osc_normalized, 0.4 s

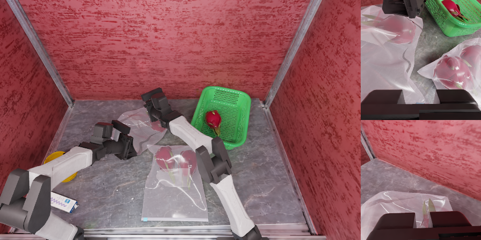R 559 74 115, 74 50 -45, 56 -83 0, 0. L 349 137 80, 48 -60 -64, -62 -75 24, 10. Camera -119 -61 886, 64 -1 -77, 0 -100 1

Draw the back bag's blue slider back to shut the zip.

[-0.023, -0.012, -0.106, 0.018, -0.038, 0.001, 1.00, 0.002, -0.002, -0.001, 0.000, 0.000, 0.000, 1.00]
